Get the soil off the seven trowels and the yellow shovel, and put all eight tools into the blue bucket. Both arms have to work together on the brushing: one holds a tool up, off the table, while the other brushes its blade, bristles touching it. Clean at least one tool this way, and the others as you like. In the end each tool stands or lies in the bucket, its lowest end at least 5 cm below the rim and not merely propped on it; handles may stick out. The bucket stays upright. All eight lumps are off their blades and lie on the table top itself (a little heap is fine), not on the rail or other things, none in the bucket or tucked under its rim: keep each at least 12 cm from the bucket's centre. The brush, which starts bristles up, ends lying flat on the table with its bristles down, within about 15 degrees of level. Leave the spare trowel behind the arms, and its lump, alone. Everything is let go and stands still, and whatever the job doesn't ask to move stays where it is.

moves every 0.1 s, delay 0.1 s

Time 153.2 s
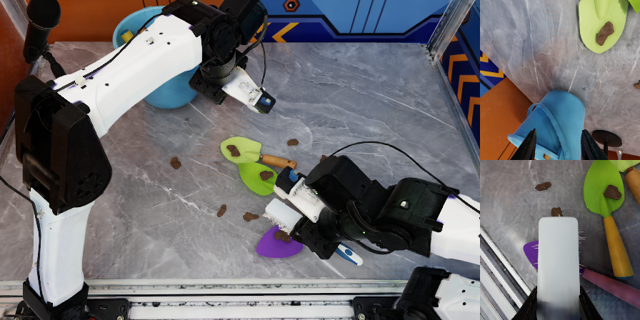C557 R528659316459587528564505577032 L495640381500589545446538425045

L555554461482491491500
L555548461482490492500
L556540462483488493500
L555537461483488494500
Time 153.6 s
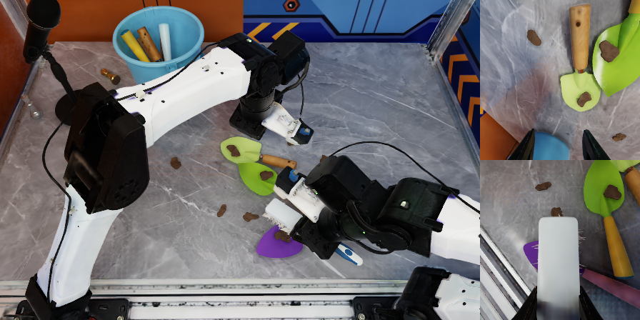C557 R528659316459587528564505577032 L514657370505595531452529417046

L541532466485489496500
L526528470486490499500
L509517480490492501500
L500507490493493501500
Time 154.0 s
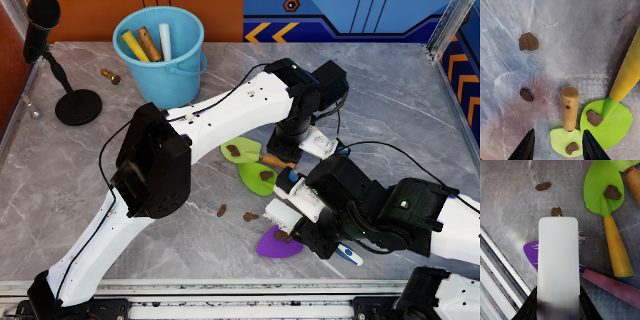C557 R528659316459587528564505577032 L528665361508598521458522412046

L494503494495495502500
L495503495496496501500
L495506496497497502500
L494507496497497502500
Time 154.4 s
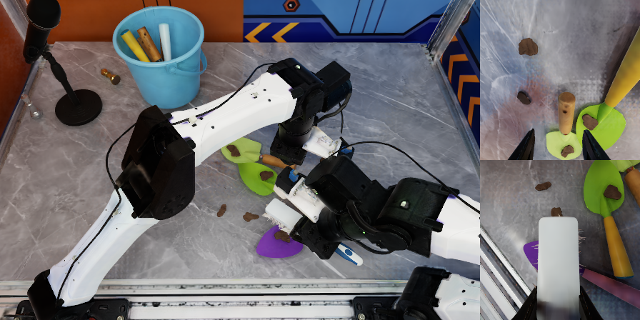C557 R528659316459587528564505577032 L528664360508598520461521410046

L494507496497498502500
L495507497497499502500
L496506498
L497504499
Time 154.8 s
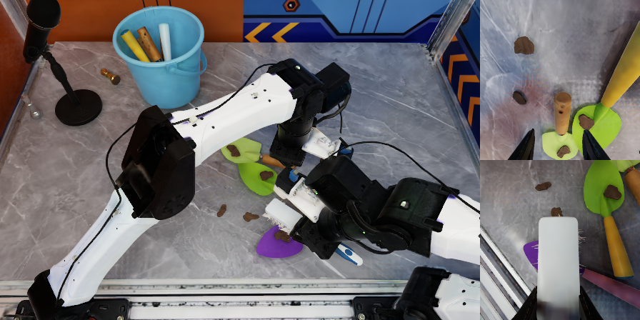C557 R528659316459587528564505577032 L527666359506598517462518409046

L498502500
hold
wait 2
L500506502500501499509
L499514503499503499509
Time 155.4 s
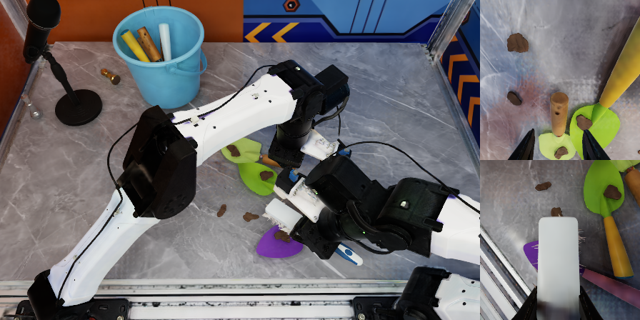C557 R528659316459587528564505577032 L527667359505599516462517409050

L500521505499503499505
L503520508501503498500
L507516508502503497500
L507516506502503497500
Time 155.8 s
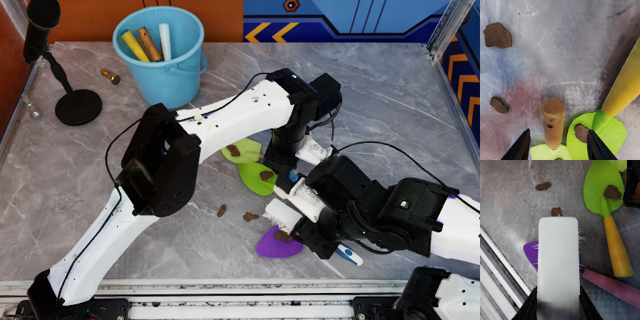C557 R528659316459587528564505577032 L525674360504599514462514409055

L507513505501503498500
L506511504501503498500
L506508504502503498500
L505505504502503498500
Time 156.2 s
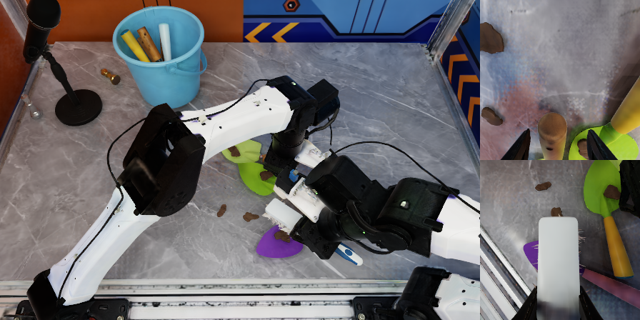C557 R528659316459587528564505577032 L526678360505599514462515409055

L504503503501503499500
L504500503501503499500
L504500503
L504500503
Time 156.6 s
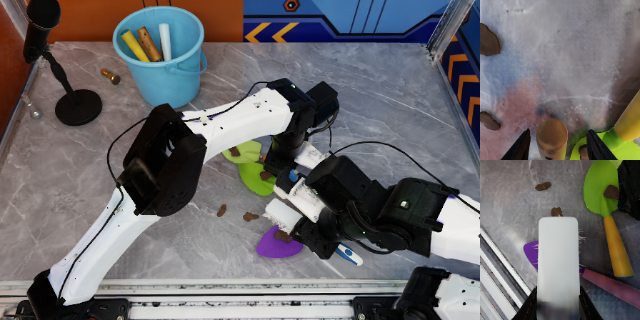C557 R528659316459587528564505577032 L526679360505599514461515409055

L504499503
L504498503
L504497503
L503497503
